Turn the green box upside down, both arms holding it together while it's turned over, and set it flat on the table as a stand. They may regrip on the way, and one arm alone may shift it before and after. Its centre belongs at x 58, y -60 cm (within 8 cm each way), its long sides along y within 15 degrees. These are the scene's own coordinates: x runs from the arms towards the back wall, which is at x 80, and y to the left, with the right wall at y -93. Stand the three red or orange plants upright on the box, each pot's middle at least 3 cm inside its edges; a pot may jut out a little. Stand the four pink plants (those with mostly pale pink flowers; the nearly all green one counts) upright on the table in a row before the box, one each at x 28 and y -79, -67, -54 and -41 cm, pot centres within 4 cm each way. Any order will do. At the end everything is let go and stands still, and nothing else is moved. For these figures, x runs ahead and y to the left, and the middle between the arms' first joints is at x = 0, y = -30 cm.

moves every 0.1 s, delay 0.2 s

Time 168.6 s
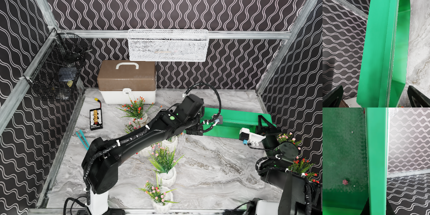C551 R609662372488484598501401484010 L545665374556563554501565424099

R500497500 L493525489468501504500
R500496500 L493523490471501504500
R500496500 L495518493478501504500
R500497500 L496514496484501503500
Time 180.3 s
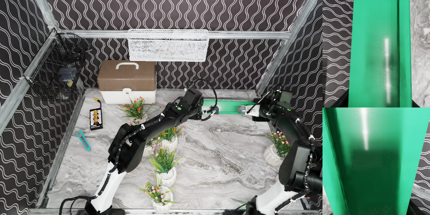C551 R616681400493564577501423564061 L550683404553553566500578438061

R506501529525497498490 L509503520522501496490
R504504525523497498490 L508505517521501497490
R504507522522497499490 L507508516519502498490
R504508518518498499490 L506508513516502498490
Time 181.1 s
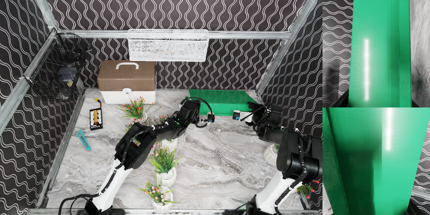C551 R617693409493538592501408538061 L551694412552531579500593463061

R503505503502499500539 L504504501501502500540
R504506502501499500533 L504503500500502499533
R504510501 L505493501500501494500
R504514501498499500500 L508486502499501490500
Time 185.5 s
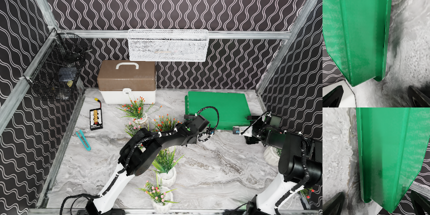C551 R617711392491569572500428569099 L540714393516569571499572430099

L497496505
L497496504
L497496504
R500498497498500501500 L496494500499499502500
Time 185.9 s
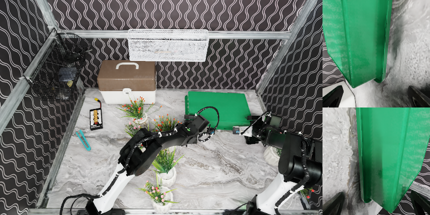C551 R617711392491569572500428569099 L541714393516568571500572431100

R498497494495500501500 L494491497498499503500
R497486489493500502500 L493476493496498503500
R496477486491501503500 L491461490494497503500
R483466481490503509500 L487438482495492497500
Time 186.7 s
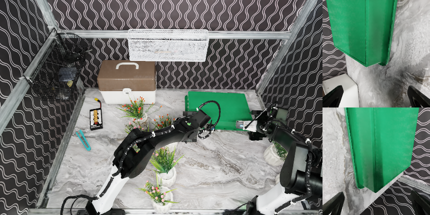C551 R613694388489571569510431572099 L537695386514571569507569428100

R418521462482509534500 L444459447499471482500
R419520463482509534500 L433473452498469480500
R420515465484510534500 L427479456499467479500
R419511467485510534500 L421486460499466478500
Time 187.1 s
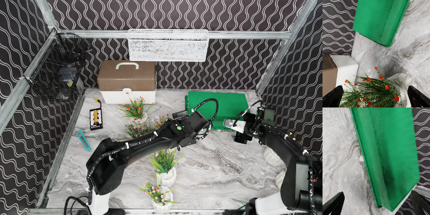C551 R589696379472573562531446578099 L523679368512569572536564432100

R420508469487510535500 L420490463500466477500
R421506472488510534500 L419496464500466478500
R423504473488509534500 L418499464499466479500
R429503476489508531500 L418499465498467480500
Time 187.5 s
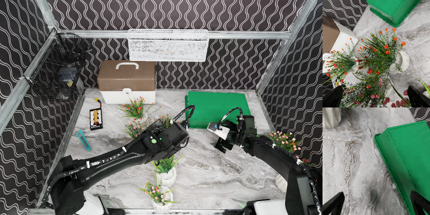C551 R563699368455570555550469581099 L499675354507568573567551446100

R435502478491508528500 L416500465498467481500
R447502482492506522500 L416498469497469482500
R456504484493505518500 L418497471496472482500
R471507490495504511500 L425492479495476483500
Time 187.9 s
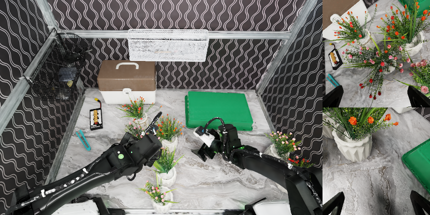C551 R542701358439561550558491581099 L474674343501567574590532470100

R480512490495502506500 L434491483494481484500
R490511494496501503500 L446490490494486487500
R495509496 L456489495495491489500
R497509496 L466484499496495490500
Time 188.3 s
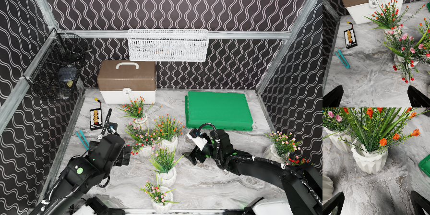C551 R534701356435557550561500579099 L448668339492567574599512500100

R497511496 L472478501499497491500
R498511495 L479479502500499493500
R498511495 L483483502500499494500
R498510495 L488489502499500496500
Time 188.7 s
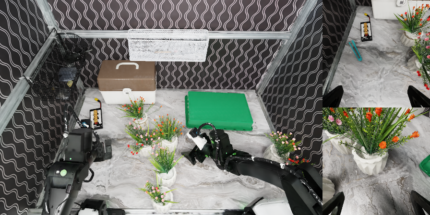C551 R534701356435556550562501579099 L434664339486569571599503516100

R498505498 L492491501499500497500
R499502500 L498492501
R499500500 L501492500
L502493500
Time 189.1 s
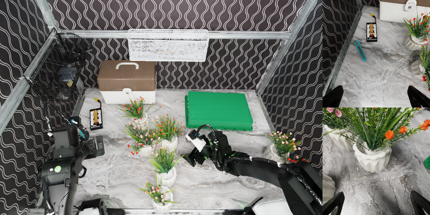C551 R534704355435558549561502579099 L429662339486570570598500519100

L501493500
L500493500
L500493500
L500495501
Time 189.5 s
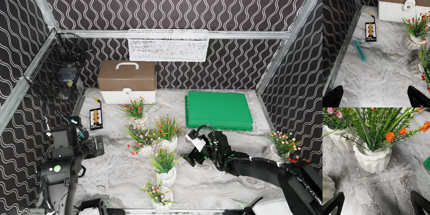C551 R533703355435558549561502579099 L430662339488570570598499518100

L501498500
hold
hold
hold
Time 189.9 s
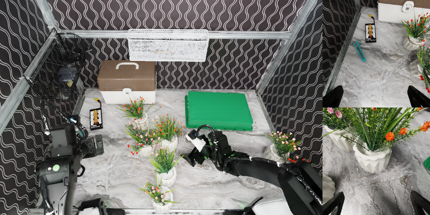C551 R533704355435558549561502579099 L430661339488570570598499518100

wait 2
R497500504501500500500
R493500508502501501500
R482505515
R473506522503500502500
R463507529504500502500
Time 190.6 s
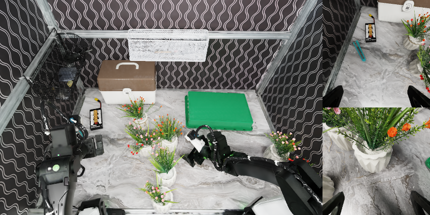C551 R532707355435559548561502579099 L430661339488570570598499518100

R458506534505500503500
R458503534505500503500
R462503533504501503500
R467500530504501503500
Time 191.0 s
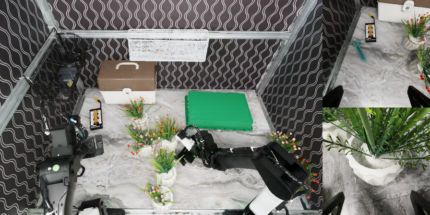C551 R521715361435561546559502581099 L430661339488570570598499518100

R470499528503501503500
R477498521503501502500
R482496517503500502500
R489494511502500502500
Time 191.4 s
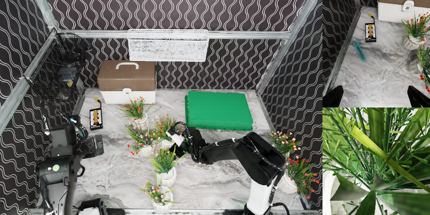C551 R512718369435560546559502581099 L430661339488570570598499518100

R493494509
R496494507
R496495506
R496495506
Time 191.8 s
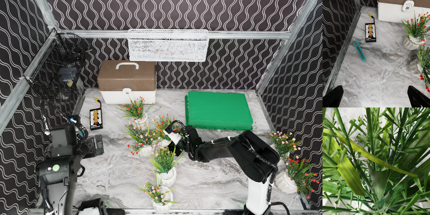C551 R510718370435560547559502581099 L430661339488570570598499518100

R496495506
R497495506502500501494
R498496504501500501494
R499498502501500500488
R500499501501500500488
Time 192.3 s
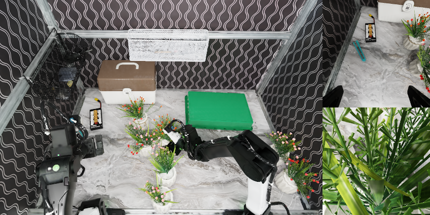C551 R509717371434558547559501581094 L430661339488570570598499518100

R501499501500500500488
R500499501500500500494
R502497499499500499494
R503495497498500498494
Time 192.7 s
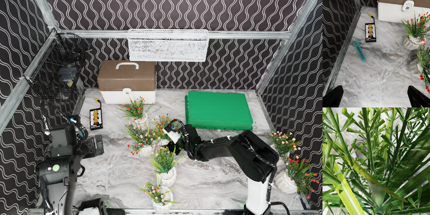C551 R509716371434558547559501581091 L430661339488570570598499518100

R505482496497501497504
R507469495496501497500
R518449502497505498500
R527430511501508500500
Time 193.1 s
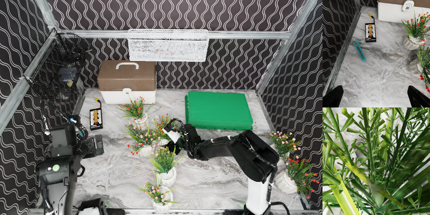C551 R510716370436562545559503580091 L430661339488570570598499518100

R543424525504514503500
R559429535506519503500
R569443536504522502500
R572454533502522501500
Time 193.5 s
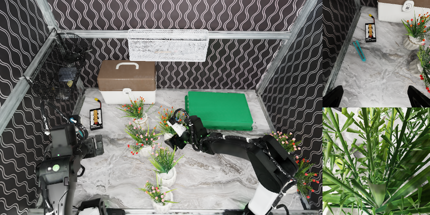C551 R520699375441562551567503574091 L430661339488570570598499518100

R570455531502521501500
R569450532504521502500
R570448534506522503500
R571449535507522503500
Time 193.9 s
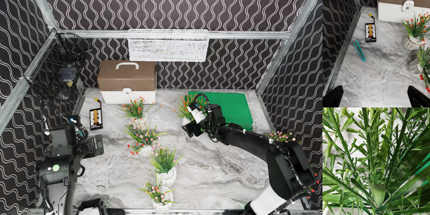C551 R543691386456565563583502556091 L430661339488570570598499518100

R573456536507523502500
R574462536507523501500
R574472536507523501500
R575483537506523501500
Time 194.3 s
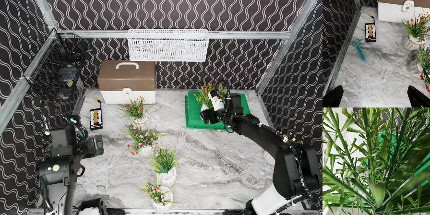C551 R566682398473562574594501533091 L430661339488570570598499518100

R576494536504523500500
R577495537504524500500
R575488539507523500500
R573483540509523499500
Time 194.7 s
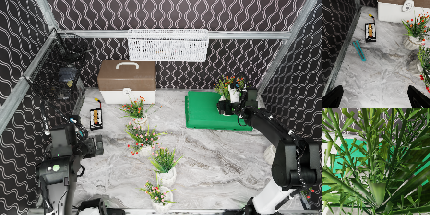C551 R590685408491563577599502510091 L430661339488570570598499518100

R560489534510518499500
R547497529511514499500
R528507520510509499500
R515511515509505499500
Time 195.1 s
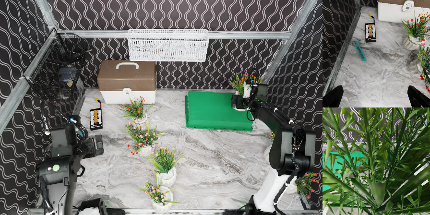C551 R610689417507563578599501490091 L430661339488570570598499518100

R507513510509503499500
R505517506508502499500
R505513504506502499500
R505508504505502499500
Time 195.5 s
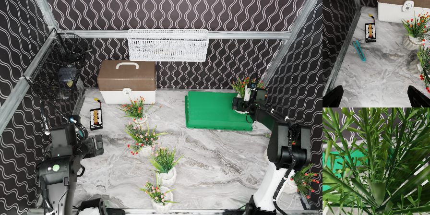C551 R612699419509562578599501487091 L430661339488570570598499518100

R505503502504502499500
R504502500
R504502499
R504502498
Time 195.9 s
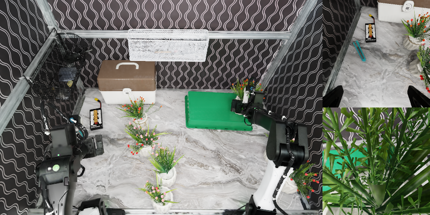C551 R612700420510559580599501487091 L430661339488570570598499518100

R504502498
R504502498
R504502498
R504502498
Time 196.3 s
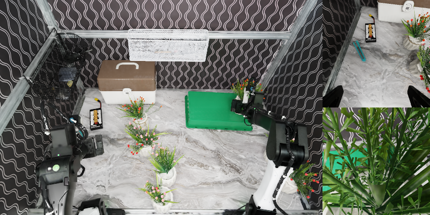C551 R612700420510558581599501487091 L430661339488570570598499518100

R503503497
R503503497
R503503497
R502503497
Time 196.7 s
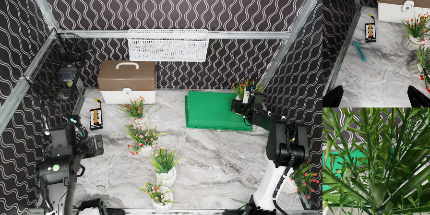C551 R612700420511557581599501486091 L430661339488570570598499518100

R502503497
R502503497498500500514
R502503497498500500509
R501502498498500500507
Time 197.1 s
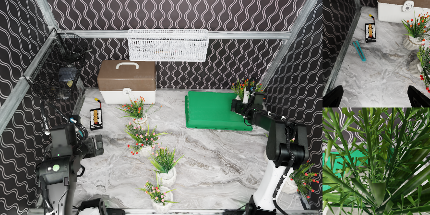C551 R613700420511557581599501486092 L430661339488570570598499518100

R497499500
R496498495
R495496490
R493491476
R491486463
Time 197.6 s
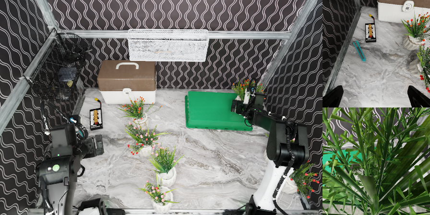C551 R614701419512558581599501484098 L430661339488570570598499518100

R490473450500499501500
R490457444503500500500
R491457435504506500500
R492465428503512501500
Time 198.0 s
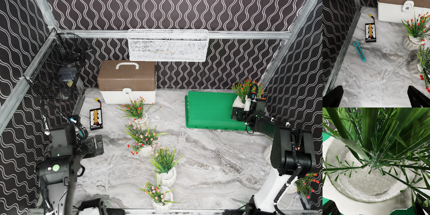C551 R612700403512563577599500484098 L430661339488570570598499518100

R492484422500520502500
R491498419498526503500
R490507416497529503500
R494510413496532503500
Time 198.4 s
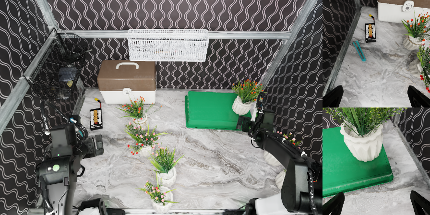C551 R609692378525562574595499469098 L430661339488570570598499518100

R502508412496533503500
R509507411496534502500
R518506411495533502500
R523507412493531502500
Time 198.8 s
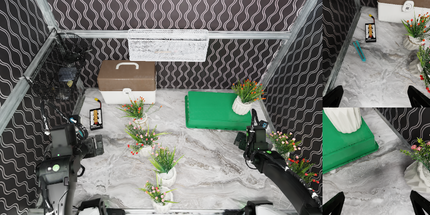C551 R606694352542565563583500445098 L430661339488570570598499518100

R530505416493529502500
R533504419492527502500
R533503428493524502500
R532502436494522502500
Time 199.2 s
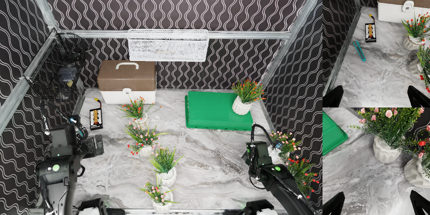C551 R612693329555568548565501424098 L430661339488570570598499518100

R524502453496516502500
R515503467496510502500
R506503481497504502500
R503502489499501502500
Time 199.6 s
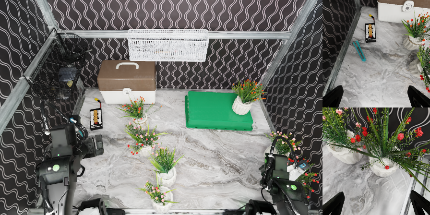C551 R623692312565569531542501409098 L430661339488570570598499518100

R500501496
R498501499
R496501503500496501500
R496500503500497501500
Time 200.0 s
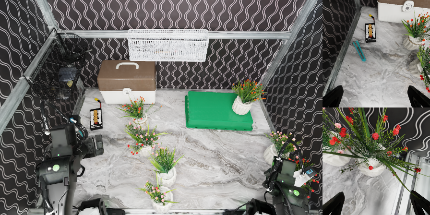C551 R625692309566570528539500408098 L430661339488570570598499518100

R496500503501497501500
R497500502
R497500502
R498500502
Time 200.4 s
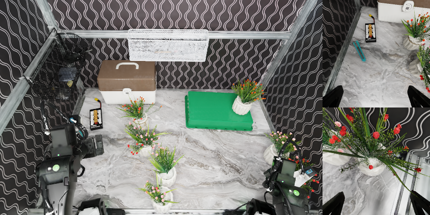C551 R624692309566570528539500408098 L430661339488570570598499518100

R498500502
hold
hold
hold
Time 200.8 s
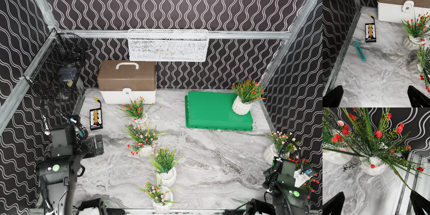C551 R624692309565570530541501409098 L430661339488570570598499518100

hold
R503501505501499500500
R505503510502497499500
R512510516504496498500
R519515521505496497500
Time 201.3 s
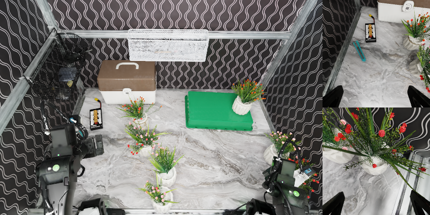C551 R624693310564571531542501409098 L430661339488570570598499518100

R526520523506496496500
R529521526506495495500
R530520526506496495500
R529516525506496495500
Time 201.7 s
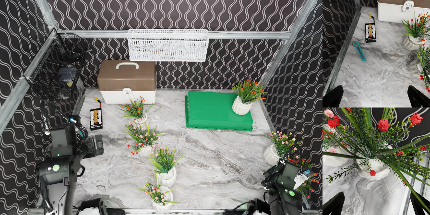C551 R630703312564571529541501409098 L430661339488570570598499518100

R529508524506496495500
R529503523507497494500
R529499522507497494500
R528498520506498494500
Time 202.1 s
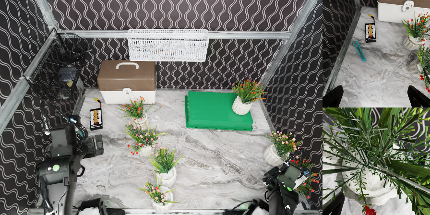C551 R636712315563573528541500409098 L430661339488570570598499518100

R528497518505499495500
R527498517505499495500
R522497513504499496500
R519493510504500496500
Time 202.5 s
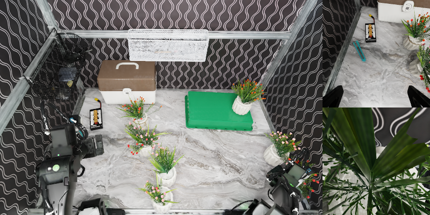C551 R642717318561574527542499409098 L430661339488570570598499518100

R515489509504500495500
R513488508504500496500
R512488508504500496500
R511488507504501496500
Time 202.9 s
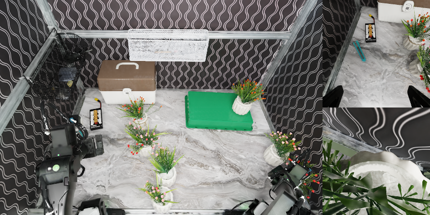C551 R644718319561574528542499409098 L430661339488570570598499518100

R510488507504501496500
R510489507504501496500
R509490506503500497494
R506493503502500498494
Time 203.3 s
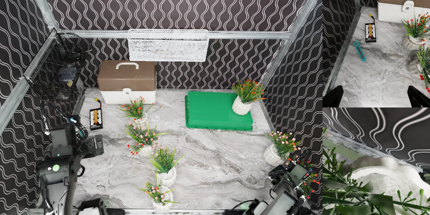C551 R645717320562573529542500409098 L430661339488570570598499518100

R503497501501500499488
R501499500500500500488
R500499500500500500488
R500499500500500500494
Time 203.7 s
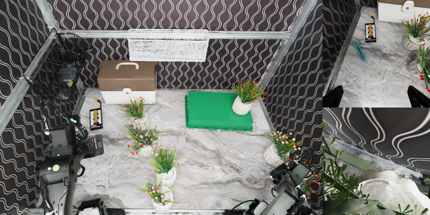C551 R646716320563571530542501409092 L430661339488570570598499518100

R498499497498500501494
R495498495497500503494
R492489493496501504504
R491480491495502505500
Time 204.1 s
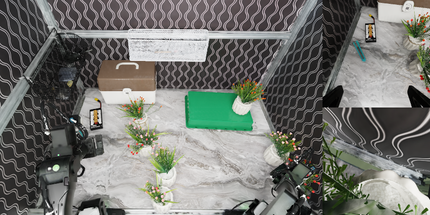C551 R646715320563572530542500409092 L430661339488570570598499518100

R486461494496503503500
R481448497497504501500
R468440504498503499500
R459440507498503499500
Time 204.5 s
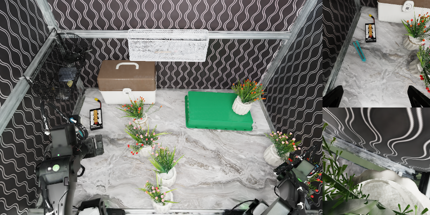C551 R644705320561574528542499409092 L430661339488570570598499518100

R453445515498502499500
R454449518499503499500
R455459530500502498500
R457465539501501497500
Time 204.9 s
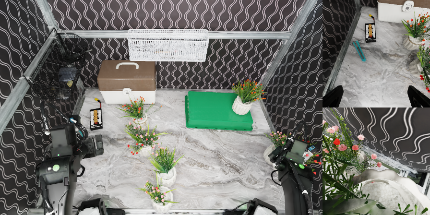C551 R628683332559572537552502415092 L430661339488570570598499518100

R458477549501499497500
R460484555501497497500
R463488559502497496500
R464490562502495496500
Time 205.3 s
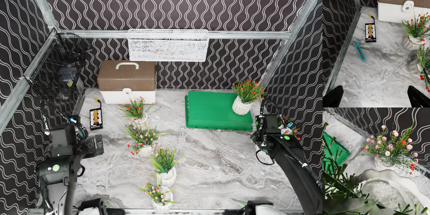C551 R611676350553574542561501420092 L430661339488570570598499518100

R464492564503494496500
R463492566504493496500
R463492569504492496500
R463493572503491496500
